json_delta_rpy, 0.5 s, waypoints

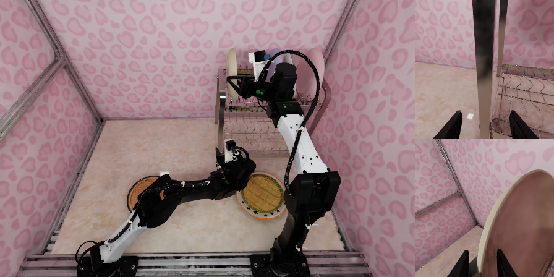R 502 -143 446, 61 79 -2, 74 -58 -32, 30. L 412 -121 157, 96 26 -9, 26 -97 0, 57. Camera -130 -52 873, 64 0 -77, -1 -100 -1

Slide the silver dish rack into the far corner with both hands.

{"right": {"position": {"x": -44.8, "y": -24.2, "z": 6.8}, "rotation": {"roll": 0.4, "pitch": -0.4, "yaw": -4.1}}, "left": {"position": {"x": 0.0, "y": 0.1, "z": 0.0}, "grip": 0.61}}
